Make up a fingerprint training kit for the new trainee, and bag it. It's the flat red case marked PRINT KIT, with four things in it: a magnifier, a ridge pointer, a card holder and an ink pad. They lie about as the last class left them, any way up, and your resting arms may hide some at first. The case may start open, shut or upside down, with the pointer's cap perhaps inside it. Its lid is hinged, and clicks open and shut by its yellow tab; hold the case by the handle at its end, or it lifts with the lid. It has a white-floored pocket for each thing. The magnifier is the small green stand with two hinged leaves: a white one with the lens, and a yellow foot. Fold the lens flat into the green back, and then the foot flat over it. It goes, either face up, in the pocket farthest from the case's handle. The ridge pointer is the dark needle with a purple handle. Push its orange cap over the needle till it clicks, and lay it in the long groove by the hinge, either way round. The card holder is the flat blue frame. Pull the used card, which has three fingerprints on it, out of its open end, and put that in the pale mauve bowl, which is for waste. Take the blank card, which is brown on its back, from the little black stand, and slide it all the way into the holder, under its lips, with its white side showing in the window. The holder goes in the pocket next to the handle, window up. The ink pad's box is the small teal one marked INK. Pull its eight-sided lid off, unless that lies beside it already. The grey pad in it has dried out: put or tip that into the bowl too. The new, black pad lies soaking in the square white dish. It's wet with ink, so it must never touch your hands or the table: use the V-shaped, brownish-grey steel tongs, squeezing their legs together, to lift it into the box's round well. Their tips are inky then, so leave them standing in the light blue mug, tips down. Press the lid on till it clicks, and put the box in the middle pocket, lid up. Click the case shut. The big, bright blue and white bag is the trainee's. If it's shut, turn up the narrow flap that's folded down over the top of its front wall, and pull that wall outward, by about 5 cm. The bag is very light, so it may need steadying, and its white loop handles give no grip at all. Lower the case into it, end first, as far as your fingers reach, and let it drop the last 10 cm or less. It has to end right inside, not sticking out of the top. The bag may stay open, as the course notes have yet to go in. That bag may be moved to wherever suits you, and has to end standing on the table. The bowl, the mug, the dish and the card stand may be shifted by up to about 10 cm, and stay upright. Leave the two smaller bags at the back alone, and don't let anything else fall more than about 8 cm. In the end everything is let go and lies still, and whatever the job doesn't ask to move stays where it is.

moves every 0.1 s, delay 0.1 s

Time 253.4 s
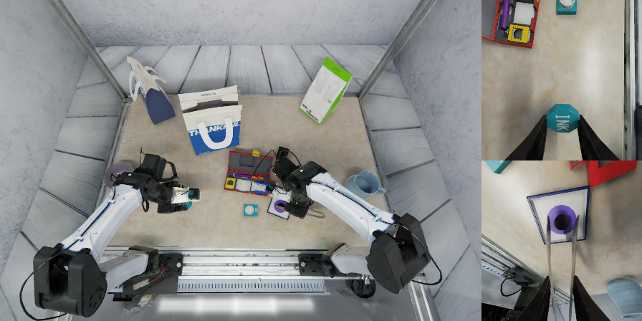C565 R550694293517598489550501586030 L449695300542591501499502400040

R501497500
R501499499
hold
hold
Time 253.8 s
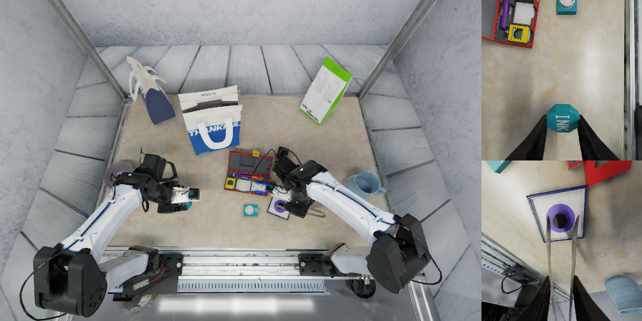C565 R550693293518598489550501586030 L449695300542591501499502400040

hold
R500503499
R501506498
R501507497
R502510495
R503512494
R503512493
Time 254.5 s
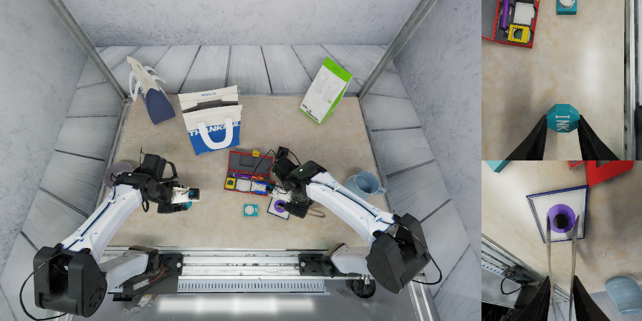C565 R550694292518598489550501587030 L449695300542591501499502400040

R502509496
R501506497
R501504498
R501504498
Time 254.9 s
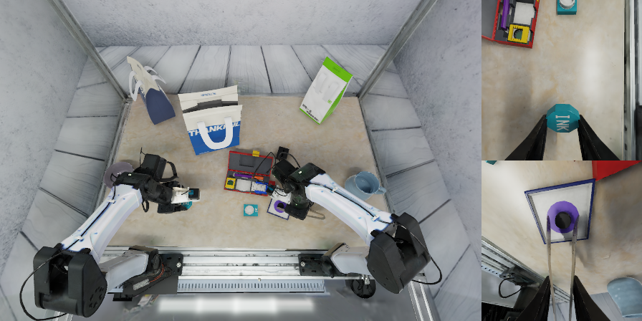C565 R551696292519598488550501587030 L449695300542591501499502400040

R501504497
R501504497
R501502498
hold
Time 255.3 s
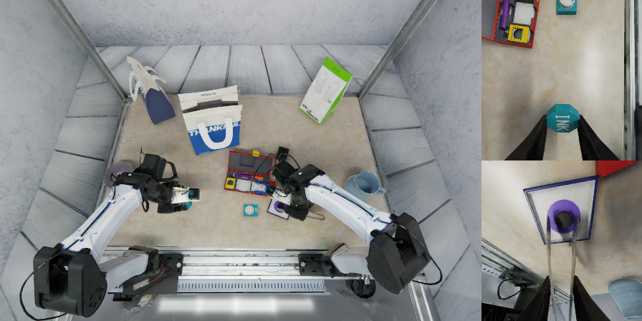C565 R551697291519598488550501586030 L449695300542591501499502400040

hold
hold
hold
hold
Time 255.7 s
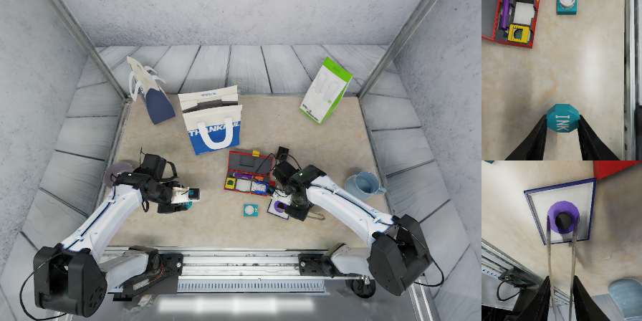C565 R551696291518598489550500587030 L449695300542591501499502400040

R500503499
R501505499499500500500
R501507499
R500507500498500499500
R500508500
R500509500
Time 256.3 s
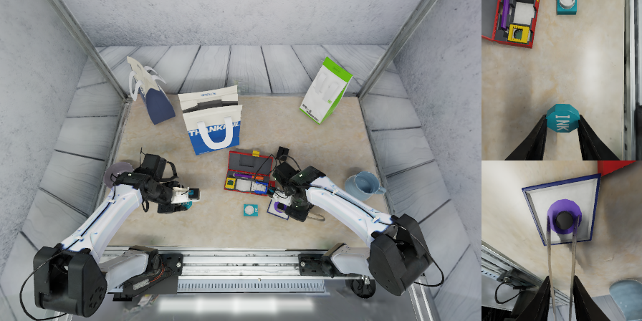C565 R551698291518598489550500587030 L449695300542591501499502400040

R501509500
R501507500
R500505500
R501504500
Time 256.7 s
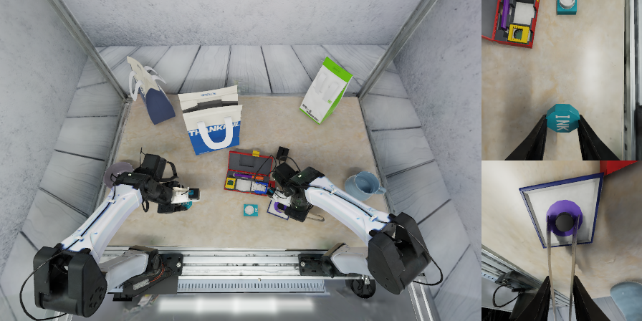C565 R551699291518598489550500587030 L449695300542591501499502400040

R501504499497500499500
R501503499
hold
hold
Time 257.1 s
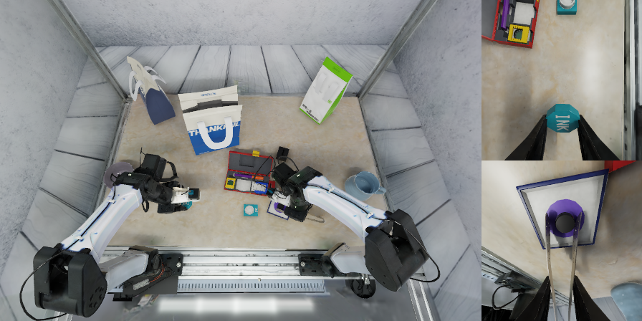C565 R551700291519597488550501586030 L449695300542591501499502400040

hold
hold
R500499500500500500494
R500499500500500500494
hold
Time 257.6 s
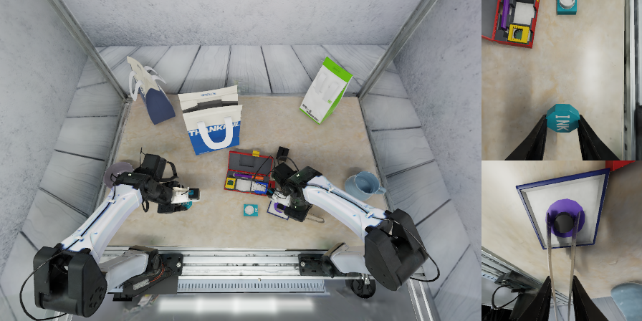C565 R551700291519597487550501587027 L449695300542591501499502400040

hold
hold
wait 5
R500499501500500500494
R499499501500500500494
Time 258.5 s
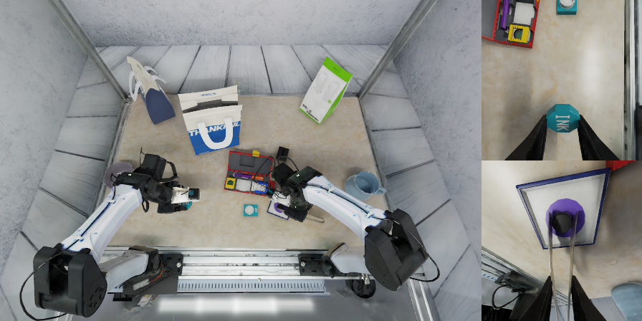C565 R551700290519597487550501587025 L449695300542591501499502400040

R499499501500500500495
R499499501500500500505
hold
hold
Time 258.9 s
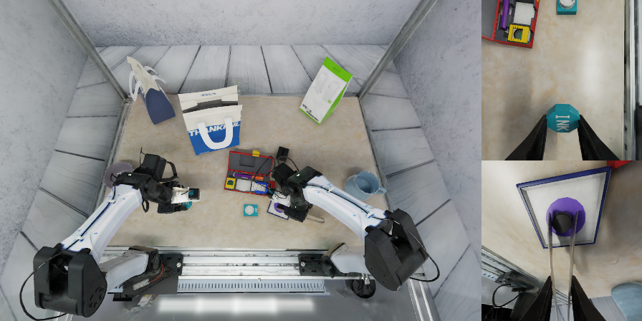C565 R551700290520597487550502587025 L449695300542591501499502400040

hold
R500494500
R500487500
R500482500
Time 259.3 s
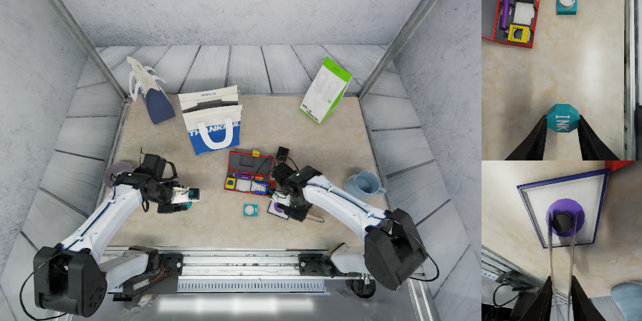C565 R551699291520597487550502587025 L449695300542591501499502400040

R500479499
R501484498
R502490497
R502494496
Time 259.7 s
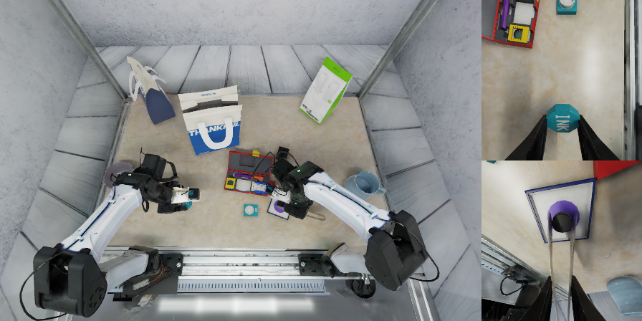C565 R551695291520597486550502587025 L449695300542591501499502400040

R502496497
R501496498
R501497499
R500497499
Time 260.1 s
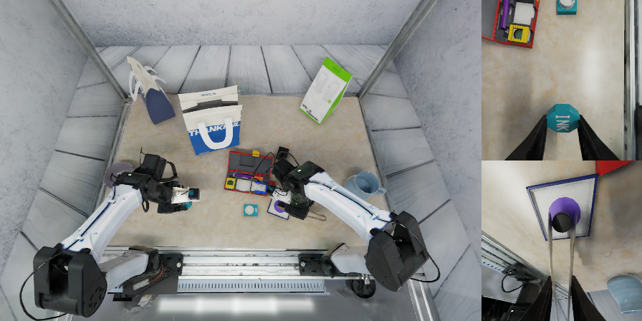C565 R551694291520597486550502587025 L449695300542591501499502400040

hold
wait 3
R491500499
R481498498
R473497498
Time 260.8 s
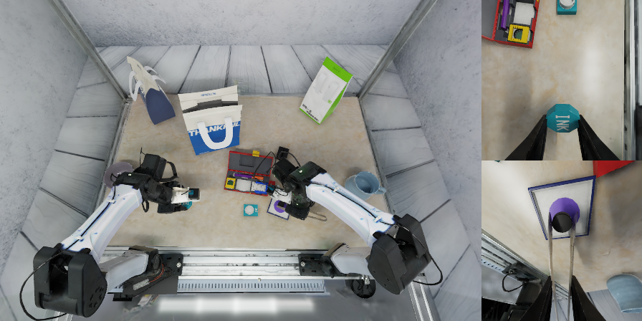C565 R550693291520597487550501587025 L449695300542591501499502400040

R468497499
R469499499
R470499498499503500500
R471500498499503500500
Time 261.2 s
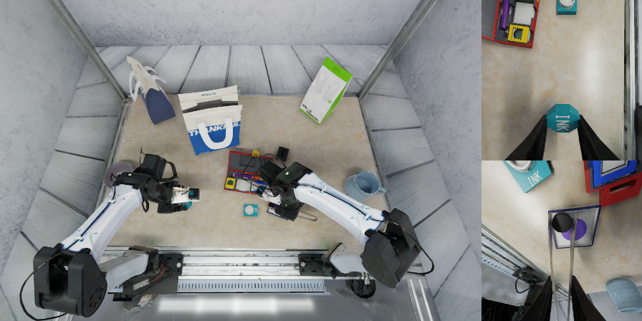C565 R541692290519598489548501588025 L449695300542591501499502400040

R472501498499503500500
R473504498499503499500
R474505498499503499500
R482505499499503499500
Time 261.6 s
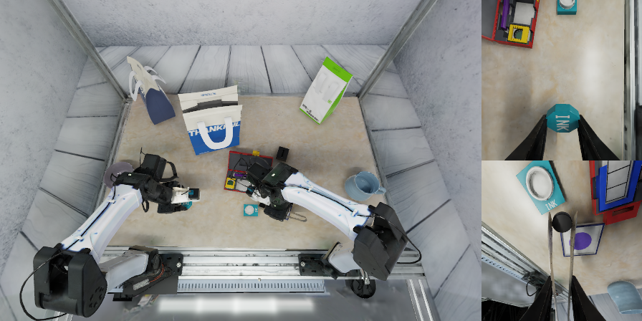C565 R533692290518598488548501588025 L449695300542591501499502400040

R484505499499503499500
R484504500
R482505500
R486504500
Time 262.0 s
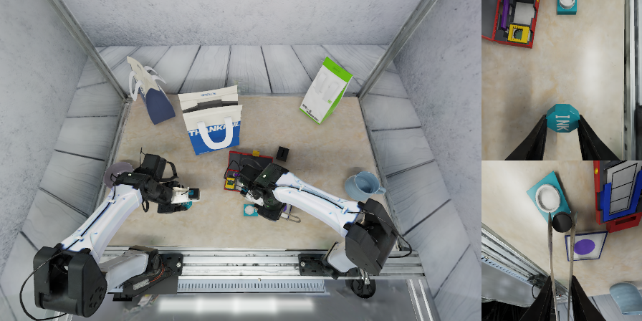C565 R528692290519597488549501587025 L449695300542591501499502400040

R489504500
R489504500
R487505500
R487505499
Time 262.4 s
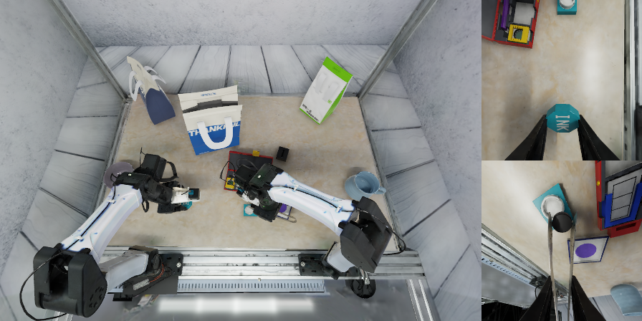C565 R525692290519598488550501587025 L449695300542591501499502400040

R487505499
R490505500
R493504500
R495504500
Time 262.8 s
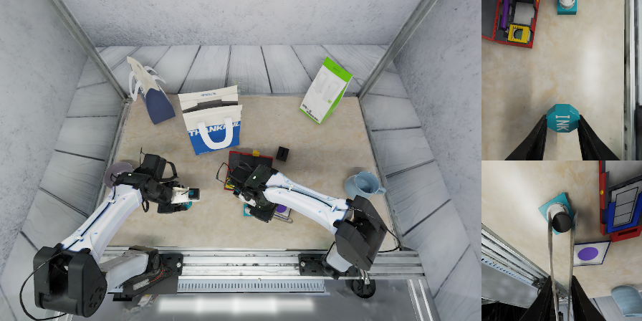C565 R523693289519597488550502587025 L449695300542591501499502400040

R495504501
R495504501
R495504501
R496503500
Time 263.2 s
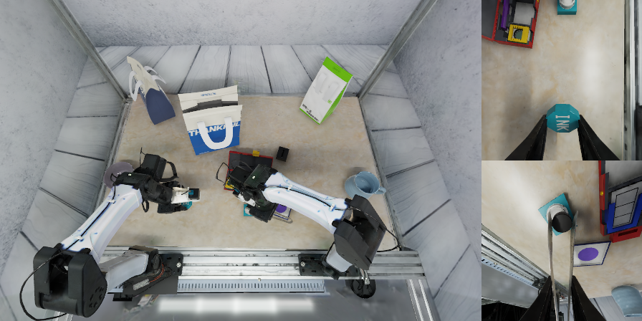C565 R522693289519597487550502587025 L449695300542591501499502400040

R498502500
hold
hold
hold
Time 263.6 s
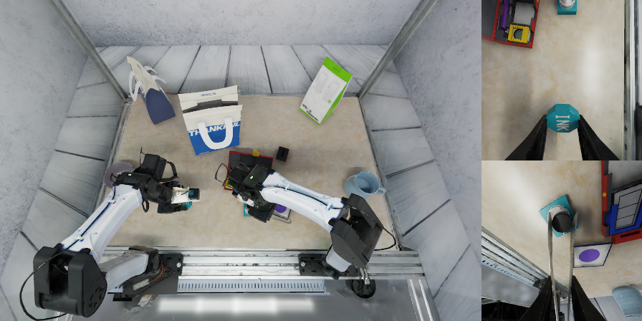C565 R522694289519597487550502586025 L449695300542591501499502400040

R499503499
R499506497
R500506497
R501508496
R503510494
R504510494
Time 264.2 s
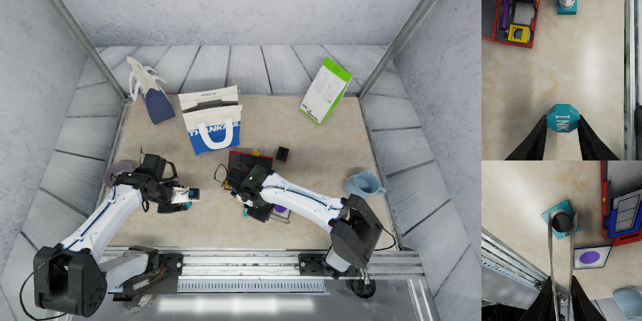C565 R521694289518598488550501586025 L449695300542591501499502400040

R504508495
R504506497
R504505497
R505505497
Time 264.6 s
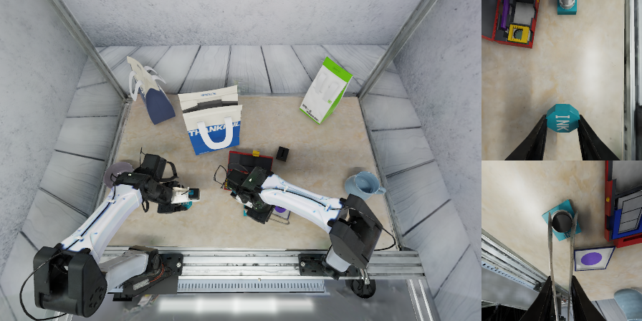C565 R520695289518598488550501586025 L449695300542591501499502400040

R505505496
R504504497
R502502498
hold
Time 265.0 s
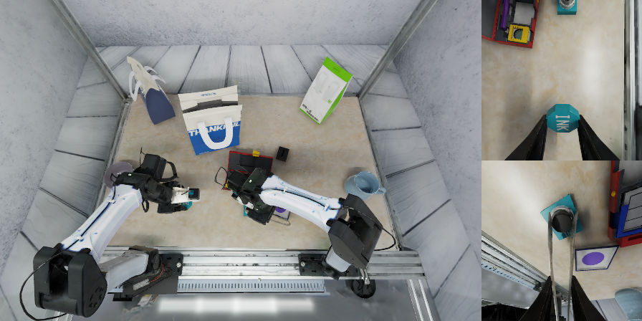C565 R522696288519597487550502586025 L449695300542591501499502400040

hold
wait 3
R501500500
R502501500
R502502500499500499500
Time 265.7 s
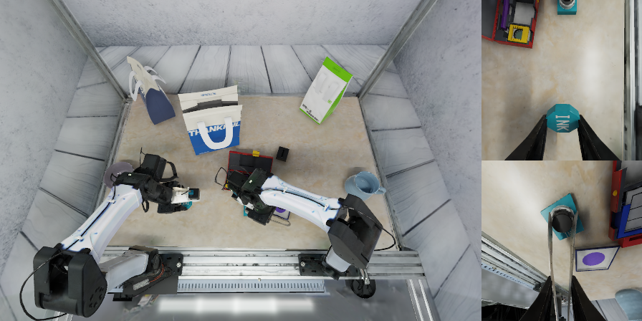C565 R522697288519597487550502586025 L449695300542591501499502400040

R502502500
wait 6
R500502501
R500503501
R500502501
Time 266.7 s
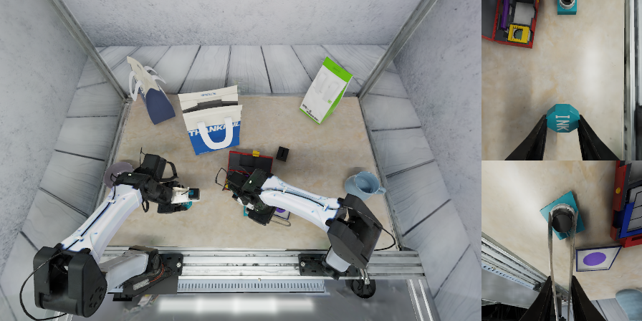C565 R522697287520597486550502586025 L449695300542591501499502400040

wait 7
R499500501
hold
R499500501500500500514
hold
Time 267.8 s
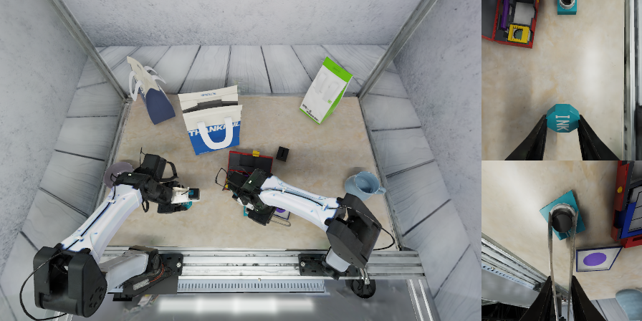C565 R522698287520597486550502586025 L449695300542591501499502400040

R499499501500500500496
R498496501501500501487
R498496501501500501492
R498496501
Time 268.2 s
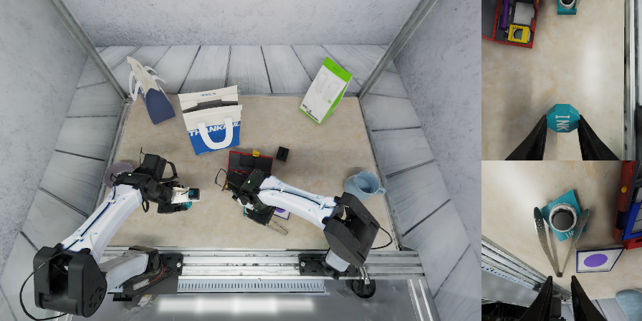C565 R522699287521597485550502587025 L449695300542591501499502400040

R498496501
R499496501
R499497501
R500497500
R500498500
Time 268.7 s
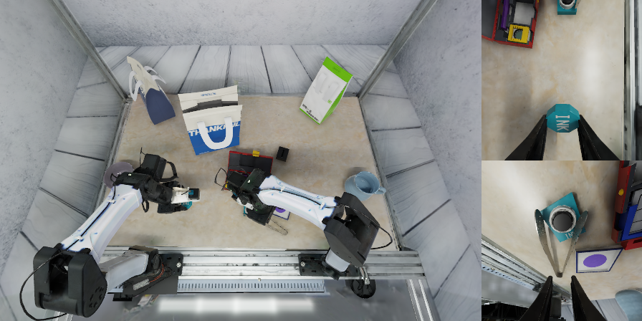C565 R522698288521597486550502587025 L449695300542591501499502400040

R501498500
R501498500
hold
hold
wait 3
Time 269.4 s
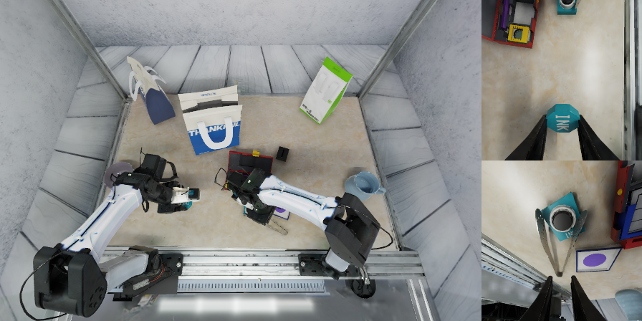C565 R522698288521597486550502587025 L449695300542591501499502400040

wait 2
R501503499503501505500
R501506498507501511500
R502509497510501515509
R501512498511501517509
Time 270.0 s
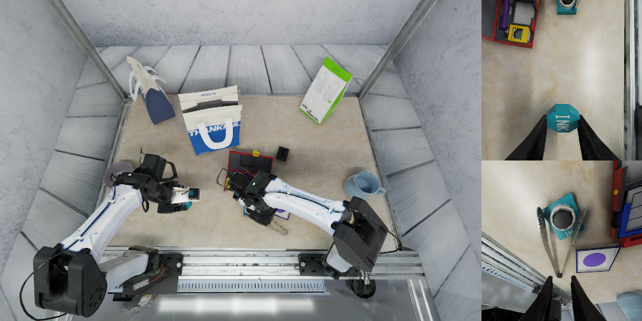C565 R523697287515598490550501587027 L449695300542591501499502400040

R496514501511502519510
R494516502511502519505
R492515502511502520507
R491514503512502521505
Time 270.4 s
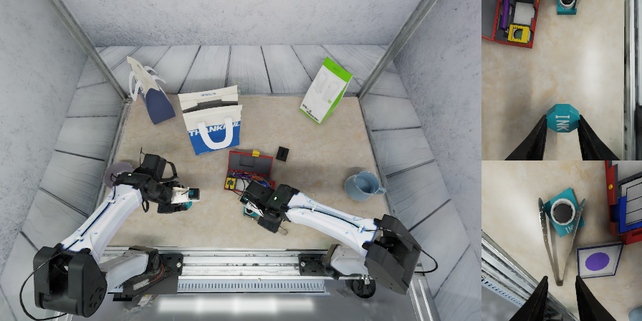C565 R525700285499600501550500587039 L449695300542591501499502400040

R490510504509502516500
R490509504508502516506
R489510504509502517505
R493510502507502514500
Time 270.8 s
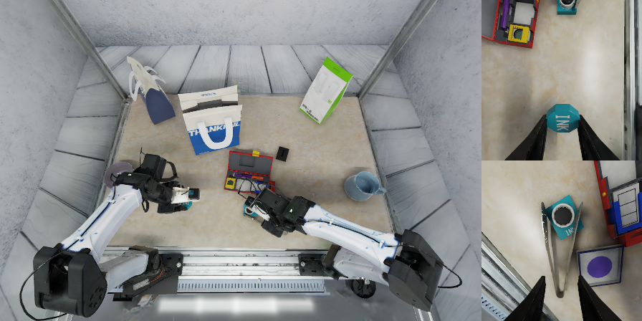C565 R525702284485598511551499586046 L449695300542591501499502400040

R492507503504502510500
R488503505502501507500
R491505504501501505500
R494506502500501503500
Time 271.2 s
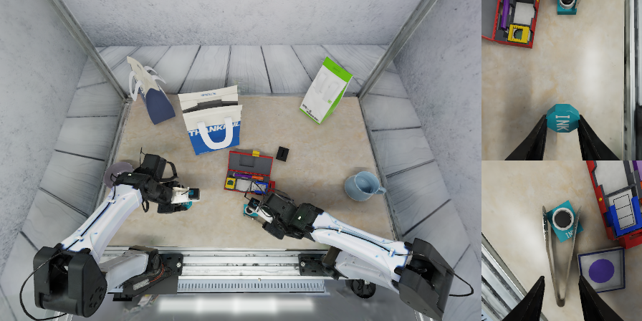C565 R525703285477596516551498586047 L449695300542591501499502400040

R496506501
R497506500
R499505500
R500504500
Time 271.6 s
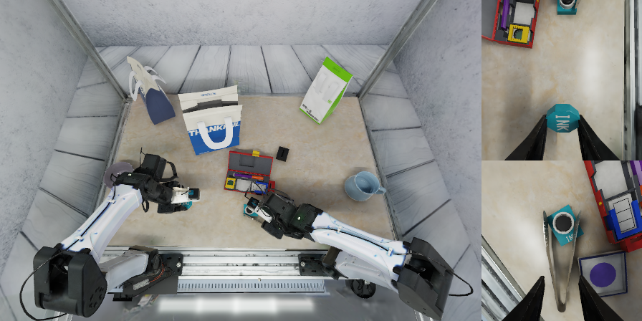C565 R524704285475595516552499585047 L449695300542591501499502400040

R500502500
hold
hold
hold
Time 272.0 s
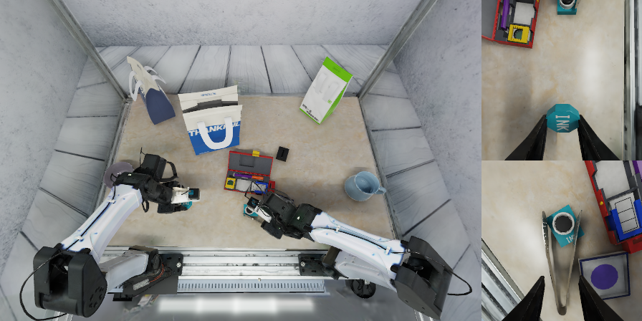C565 R523704285475595516552500585047 L449695300542591501499502400040

R500503499
R498506500
R497508500
R496508501
R495507502
R495507502
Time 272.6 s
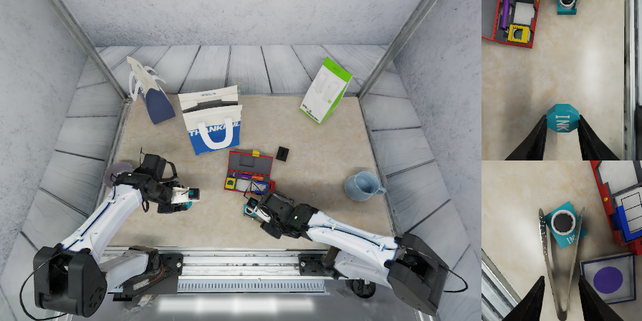C565 R523707285476596515553500585047 L449695300542591501499502400040

R496505502
R495505501
R495505501
R496504501
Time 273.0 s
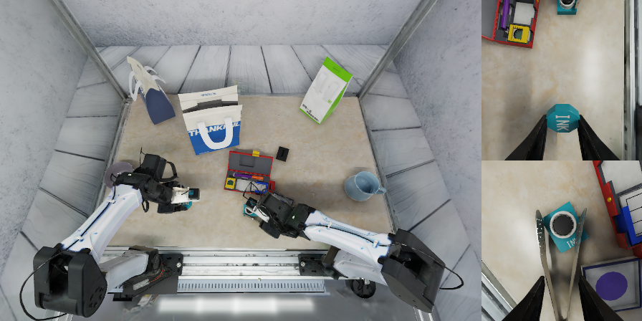C565 R522709286475596515553500585047 L449695300542591501499502400040

R497503500
R497500500
R498500499
hold
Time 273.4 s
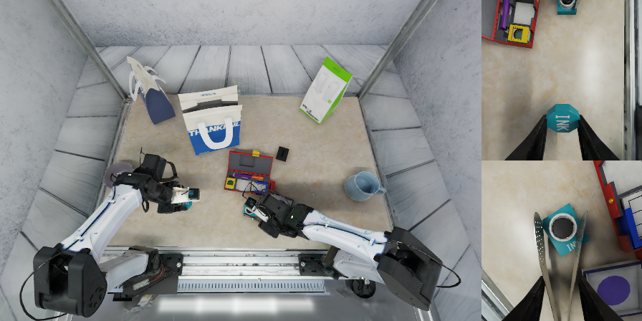C565 R522710286475596515554500584047 L449695300542591501499502400040

hold
hold
hold
R500500500501500500485
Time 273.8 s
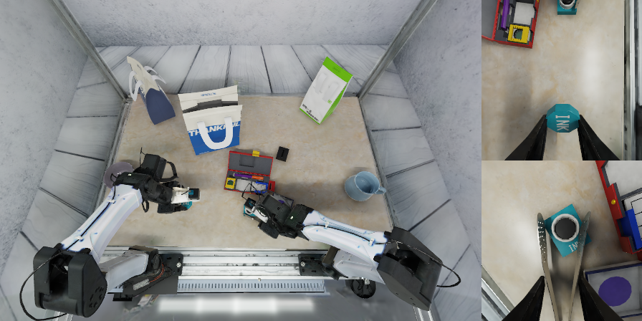C565 R521710286475596515553500585047 L449695300542591501499502400040

R500500501501500500485
R500500501500500500491
hold
hold
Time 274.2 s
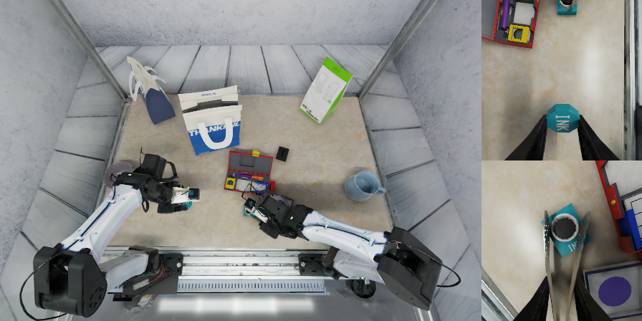C565 R521710286475595516553500585033 L449695300542591501499502400040

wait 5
R501498499
R502496498
R503494498
R504492497
R504490497
R503488497
